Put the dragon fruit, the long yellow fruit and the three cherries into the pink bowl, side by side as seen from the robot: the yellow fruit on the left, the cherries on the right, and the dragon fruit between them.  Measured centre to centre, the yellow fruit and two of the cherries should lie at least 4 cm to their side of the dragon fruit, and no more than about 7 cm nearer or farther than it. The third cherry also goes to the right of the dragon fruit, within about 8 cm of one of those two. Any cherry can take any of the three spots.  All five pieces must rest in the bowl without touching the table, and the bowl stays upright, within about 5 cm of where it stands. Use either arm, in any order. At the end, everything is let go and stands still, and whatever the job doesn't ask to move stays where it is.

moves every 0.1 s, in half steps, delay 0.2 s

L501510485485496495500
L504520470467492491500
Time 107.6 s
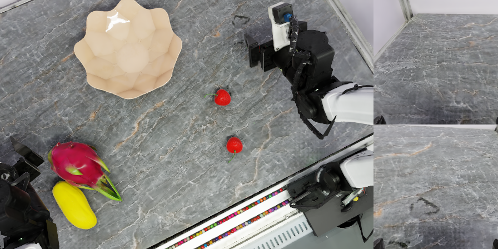C579 R549667346470544584592492538093 L400664271433536565573514567094

L500478465464484494500
L493428467465478500500
L529406473464478502500
L569416468455480500500
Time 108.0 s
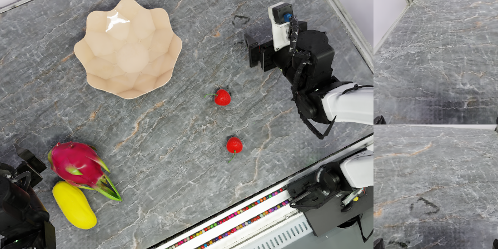C579 R549667346470544584592492538093 L401664267433547558571520567094

L614468460448484495500
L628506447445484494500
L627524435448480495500
L621522434452476496500
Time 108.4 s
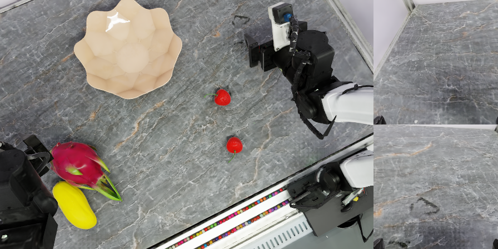C579 R549667346470544584592492538093 L416649270433554551571528564094

L606510444463472498500
L594498452471470500500
L577492458480470502500
L566488465484472503500
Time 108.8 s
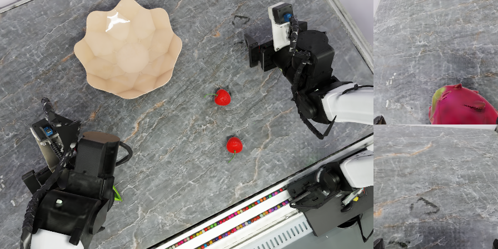C579 R549667346470544584592492538093 L441654267437568537573537558094

L551488470489476505500
L541490474491480504500
L530492477493484504500
L522492481493488504500
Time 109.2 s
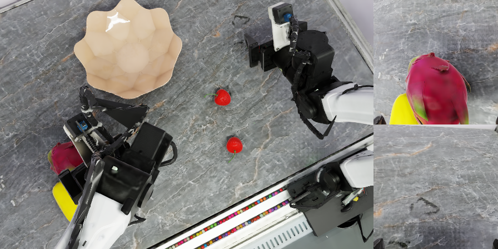C579 R549667346470544584592492538093 L454654266435571527568538562094

L508490482493492506500
L500490482493494506500
L494490483493496506500
L493490485491498506500
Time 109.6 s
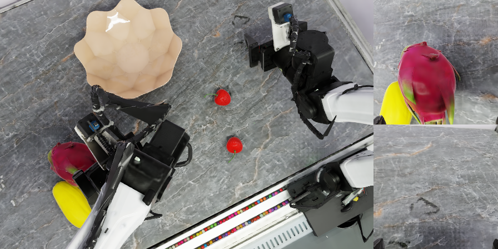C579 R549667346470544584592492538093 L459655266435572525566537566094

L493490487491500506500
L493490487491500506500
L493492487493500506500
L495494489495500505500
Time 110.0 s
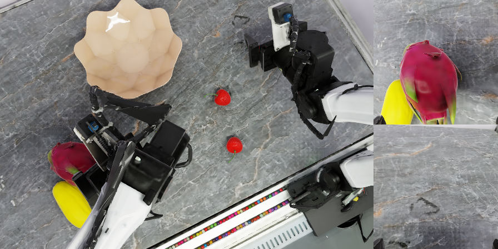C579 R549667346470544584592492538093 L459654266435572523565537566094

L496496493495500505500
L497498497
hold
hold
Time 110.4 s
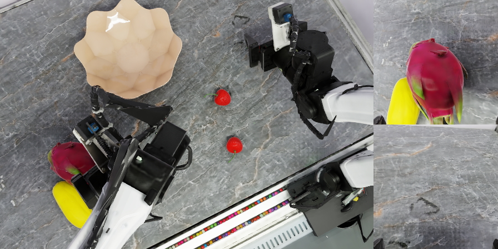C579 R549667346470544584592492538093 L458654264433572521564541565094

hold
hold
L493506524514500499500
L489516543526502496500
L463534545525504501500
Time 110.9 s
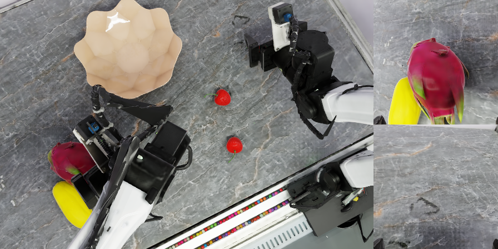C579 R549667346470544584592492538093 L458654264433571521564541565094

L436548535520504506500
L425552523512504508500
L429550520510506508500
L447542518510508506500
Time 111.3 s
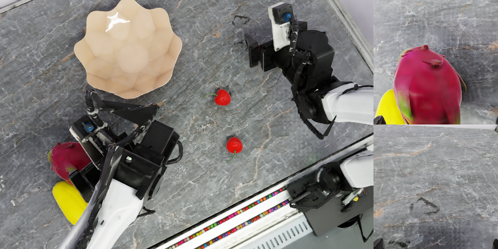C579 R549667346470544584592492538093 L453662267433570524564538567094

L456536516507508505500
L469526515509506502500
L472520514509506502500
L475518510507504503500
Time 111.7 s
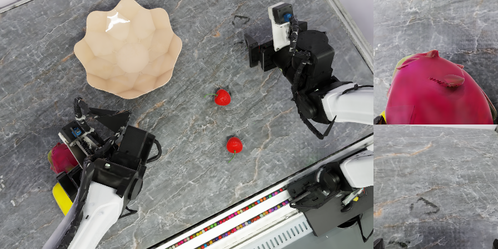C579 R549667346470544584592492538093 L444671266431569524564541565094

L477516507505502503500
L479512507
L480512504
L482512500501502504500
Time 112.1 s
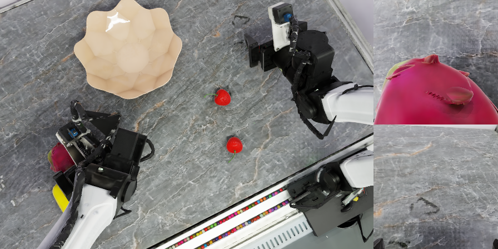C579 R549667346470544584592492538093 L441674267432568526565540565094

L483512498
L485510499
L487508499
L488504501
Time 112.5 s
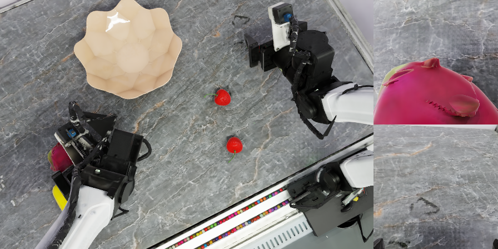C579 R549667346470544584592492538093 L440675267432568526565540565094

L490504500
L489504498
L489504498
L494502499
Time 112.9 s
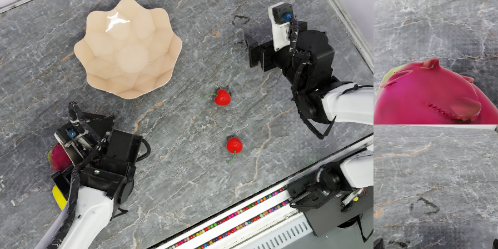C579 R549667346470544584592492538093 L440676267432568527565540564094

L497500503
hold
hold
hold
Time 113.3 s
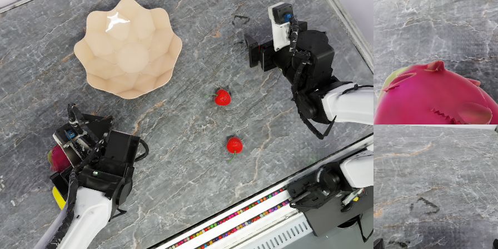C579 R549667346470544584592492538093 L439676267431567527565541564094

hold
R501508494493496497500 L500498500500500500460
R500516490489494494500 L500498500500500500460
R500526480479490488500 L500500498498500500460
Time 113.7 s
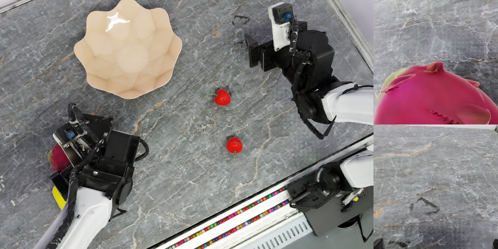C579 R550667346470544584592492538093 L439676267431567527565541565086

R498526474475486487500 L500500498500500500460
R499510476472480484495 L500488492492502500460
R499498476471474480494 L501476485485504499460
R501486475467466472492 L503446487483510496490
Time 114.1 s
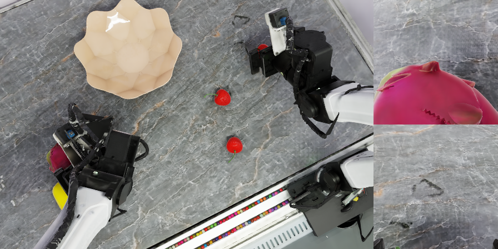C579 R550672342469555578590491542092 L439676267431567527565541564075

R501484467462460467495 L507418494484516491490
R507488459454456461492 L519378522491522486490
R509492449449452456494 L528358541494528483490
R512494444447450454491 L543366574494536481490
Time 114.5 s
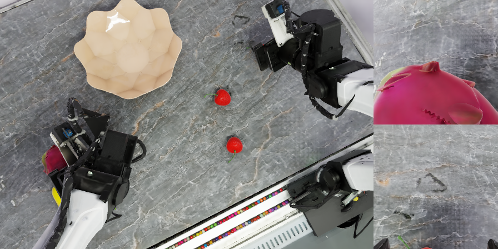C579 R551668342467565568584488552084 L438672264431568523566547559075

R512494444446448453494 L556384594490540482490
R513504446449450454492 L568428614484540483490
R513506446452452458495 L578470622478540484490
R511506448457456462494 L584506621474540485490
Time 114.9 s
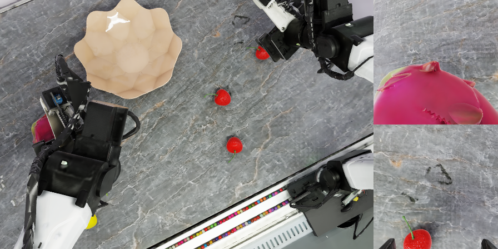C579 R551661342471583547566482573073 L443647279440572535577541549075

R510504453462460466500 L588512618474540485490
R507504459469466472500 L596502626480540482490
R506504462474472475500 L599496632485540481490
R505504466479478480500 L600506644496540480490
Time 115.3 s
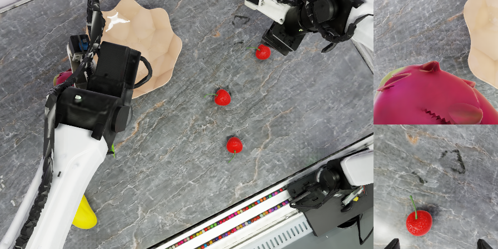C579 R552659340478593528549486586066 L452647300448578535585543531075

R504502472482482484500 L599520648500542482490
R503504477485488489500 L581554623498538484490
R503504479488490490500 L564578594497534486490
R503504477490494492500 L539588555493526489490
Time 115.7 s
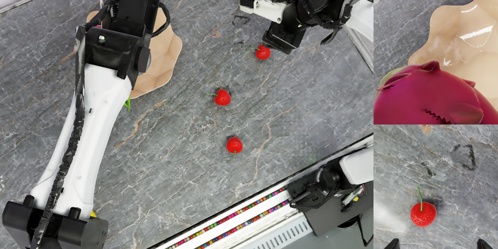C579 R552659338482596521540488591066 L462649322457581540590539518075

R503504479490494494500 L525578548498518490490
R502502481492496493500 L521554549506512489490
R502502481493496495500 L513540548510508488490
R500502484493496495500 L510522545512506489490
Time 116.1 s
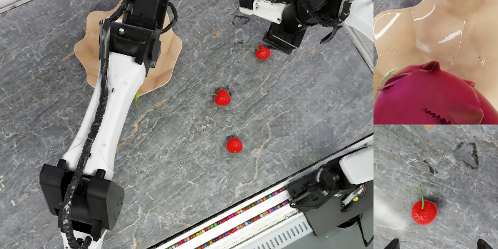C579 R552659338483597519538489592066 L468668332463585538592539503075

R502500489495498497500 L510508543514506489490
R501500496 L515498540514504489490
L517498537514504489490
L518496533511504487490
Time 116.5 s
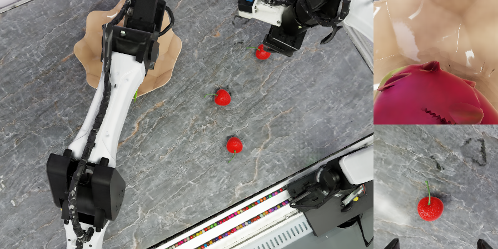C579 R553659336485597516536490593066 L466675334463585537592540501075

L518496527510504488490
L518494525510504488490
L517494523510502488490
L517494521510502488490
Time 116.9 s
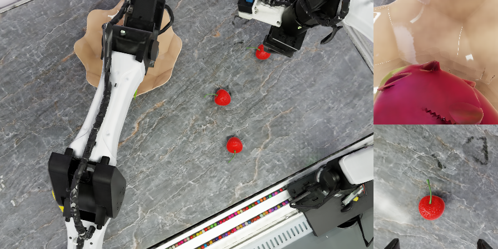C579 R553659336485598515536491593066 L466675335463585538592539501075

L517494521510502488490
L517494521508502490490
L516494517508502492490
L513496511505502495490
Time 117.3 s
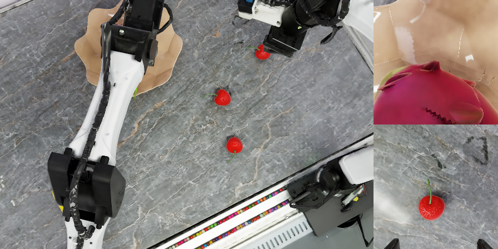C579 R553659336485598515536491593066 L466675337465585539593537501075

L506500501
L503500495
L501500494
L501500494
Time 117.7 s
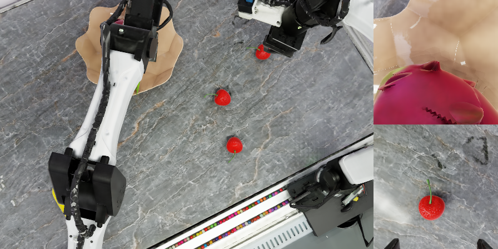C579 R553659336485598515536491593066 L468675339469585543594534502075

L499500494
L497500495
L497500495
L497500495
L497500495
L497498495
L497500495
L497498497
L497496497
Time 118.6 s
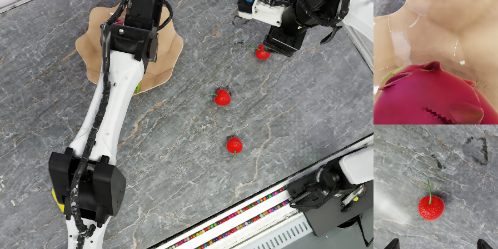C579 R553659336485598516536491593066 L468675339469585542594534502075

L498496498
L498496498
L498496498
R496510509505500503500 L498496498500500502519
R494520518509500504500 L498494500500500500519
R495548513507498505500 L498496500500500500517
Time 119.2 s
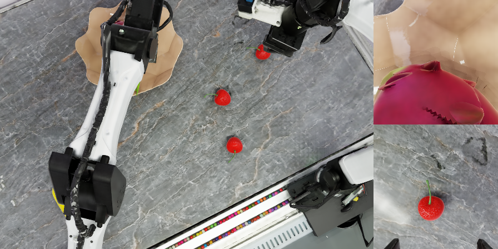C579 R553659336485598516536490593066 L468675339468585542594534502076

R502576500 L501492504
R506590489496498499500 L505480495500500500500
R506588489 L509468484497500503500
R501570496498498500500 L518436488502500502500
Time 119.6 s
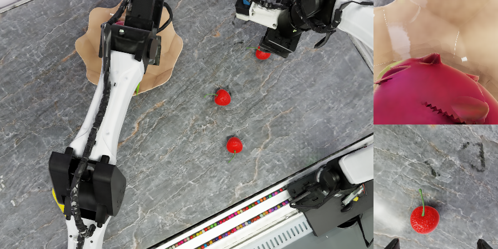C579 R552666337484597519536488593066 L468676337468586540594535501092

R502560498 L530406497512500499500
R500546500498500500500 L549370501525502494500
R501540496 L561352497533504493500
R504532491 L539364446526496488500
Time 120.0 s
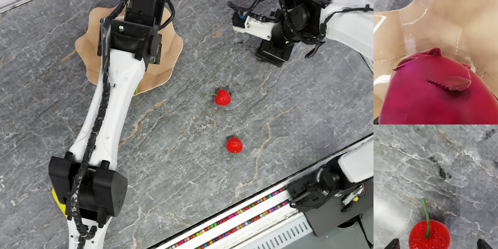C579 R552676337485597517536489593066 L469669336467585540593536501092

R505530487496500499500 L515384402519486484500
R507524484 L482432371512476479500
R505520485 L465466369511468477500
R507516484 L457496370506464474500
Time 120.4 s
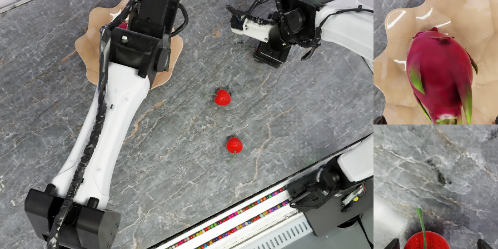C579 R552679338484597518536489593066 L474653323469584544594533504092

R506514482 L459508370504462472500
R506516482494500499500 L457508370506462470495
R506516482494500499500 L456506366505460468495
R507512484 L457504364503460469495
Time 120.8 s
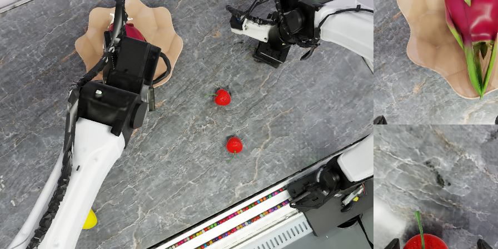C579 R552680338484597518536489593066 L466652298468587537594527519092

R504506491 L459508364501460469500
R501502496 L461514361499462469500
L460520357495464470500
L464520367494468473500
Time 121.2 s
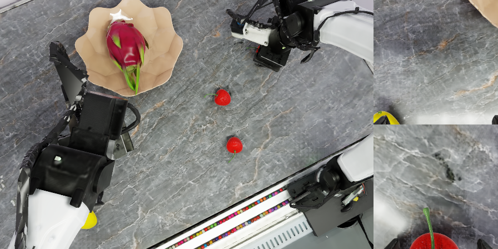C579 R553681336485598516536490593066 L457651274471590532591516539087

L469520378494470475500
L477520397493476479500
L482520410494480481500
L489518431492486483495
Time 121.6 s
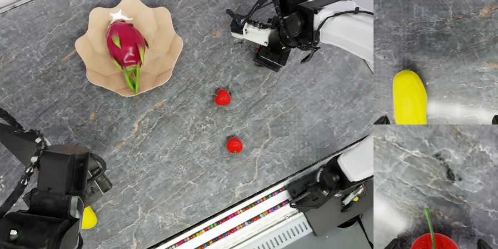C579 R552681336485598516535490593066 L449652254475593528584506554087

L492518444493488485495
L498518462493492487500
L501518467493496489500
L505516478494498491500
